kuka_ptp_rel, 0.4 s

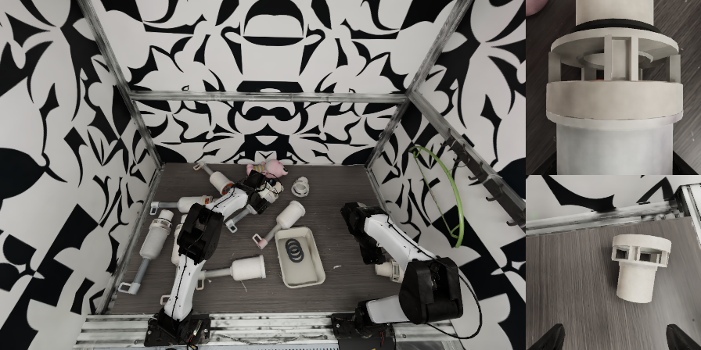R joints 6 84 57 -73 38 107, 213 -390 118, -8 -63 -77, -99 14 -1, 79. L joints -28 131 101 -28 4 23, 486 28 40, 41 -30 -86, -76 -63 -14, 72. Camera -91 66 900, 65 -5 -76, -3 -100 4

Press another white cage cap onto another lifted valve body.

R: PTP_REL {A1 -2.21, A2 3.49, A3 -0.07, A4 0.94, A5 -0.18, A6 2.37}
R: GRIP(79.9)
L: PTP_REL {A1 0.05, A2 0.11, A3 0.42, A4 -0.31, A5 0.03, A6 0.05}
L: GRIP(57.4)
